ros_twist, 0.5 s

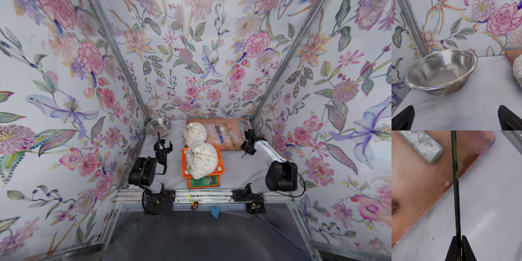R 301 -354 102, 23 -24 -94, -70 -71 1, 4. L 368 324 131, 98 16 -9, 14 -97 -20, 93. Camera -127 59 893, 63 0 -78, 0 -100 0

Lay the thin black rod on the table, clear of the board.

right_twist: {linear: {x: -0.186, y: 0.018, z: -0.112}, angular: {x: 0.01, y: 0.01, z: -0.94}}
right_gripper: {position: 0.000}
left_twist: {linear: {x: 0.000, y: 0.000, z: 0.000}, angular: {x: 0.00, y: 0.00, z: 0.00}}
left_gripper: {position: 0.093}
